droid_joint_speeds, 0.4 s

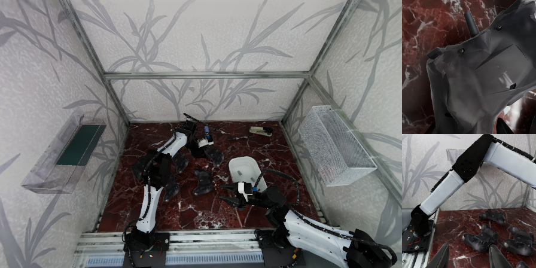R joints 43 52 12 46 -36 1, 144 -30 241, 18 98 8, 98 -19 4, 40. L joints -21 134 110 -51 31 50, 443 36 59, 2 -57 -82, -97 -20 11, 53. Camera -82 64 912, 62 -2 -79, -2 -100 0

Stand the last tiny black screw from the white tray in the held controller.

[0.00, 0.01, 0.00, 0.01, 0.00, 0.00, 0.57, 0.00, 0.04, -0.07, 0.10, 0.00, 0.01, 0.87]
